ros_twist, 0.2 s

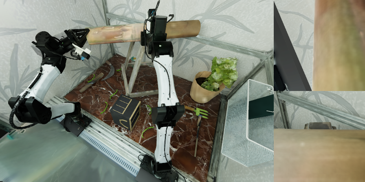R 459 38 475, 75 63 -22, 64 -77 -1, 20. L 287 296 492, 85 -44 28, 46 40 -79, 18. Camera -117 -236 782, 54 32 -78, 51 -86 0

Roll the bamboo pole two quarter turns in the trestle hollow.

right_twist: {linear: {x: -0.011, y: -0.005, z: 0.044}, angular: {x: 0.15, y: -0.19, z: 0.00}}
right_gripper: {position: 0.020}
left_twist: {linear: {x: -0.005, y: -0.002, z: -0.001}, angular: {x: -0.03, y: 0.03, z: -0.01}}
left_gripper: {position: 0.040}
